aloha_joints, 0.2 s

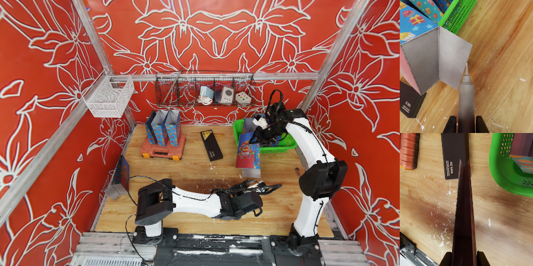R joints 12 112 116 -80 -29 4, 390 -140 229, 13 52 -84, 21 -85 -49, 25. L joints -80 98 61 -5 -42 6, 196 -98 141, 76 -40 -51, -64 -56 -52, 17. Camera -151 72 881, 67 6 -74, 7 -100 -2
[-1.388, 1.719, 1.057, -0.087, -0.736, 0.104, 0.18, 0.207, 1.956, 2.029, -1.388, -0.504, 0.076, 0.26]

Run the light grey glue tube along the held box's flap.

[-1.385, 1.716, 1.084, -0.068, -0.729, 0.101, 0.13, 0.207, 1.956, 2.029, -1.388, -0.504, 0.076, 0.22]
